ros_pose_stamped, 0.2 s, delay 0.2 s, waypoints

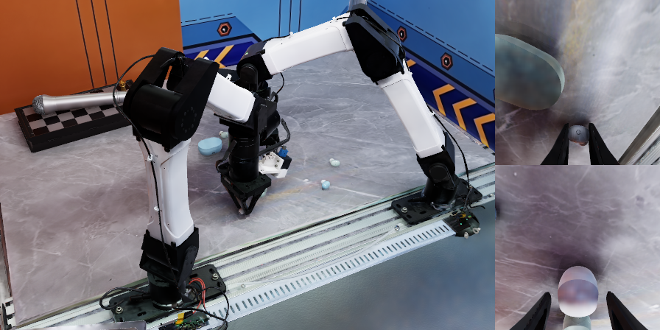R 270 8 34, -2 1 -100, -32 -95 0, 61. L 147 89 22, 1 -1 -100, -98 -21 -1, 19. Camera -623 446 790, 71 -34 -61, -42 -91 0
right_pose: {position: {x: 0.2704, y: 0.0078, z: 0.0335}, orientation: {x: -0.987, y: 0.163, z: 0.011, w: 0.001}}
right_gripper: {position: 0.0609}
left_pose: {position: {x: 0.1469, y: 0.0887, z: 0.0225}, orientation: {x: 0.778, y: -0.628, z: 0.008, w: 0.003}}
left_gripper: {position: 0.0195}

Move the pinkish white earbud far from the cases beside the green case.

right_pose: {position: {x: 0.2722, y: 0.0070, z: 0.0340}, orientation: {x: -0.987, y: 0.161, z: 0.002, w: -0.002}}
right_gripper: {position: 0.0600}
left_pose: {position: {x: 0.1439, y: 0.0941, z: 0.0166}, orientation: {x: 0.779, y: -0.627, z: -0.006, w: -0.002}}
left_gripper: {position: 0.0146}
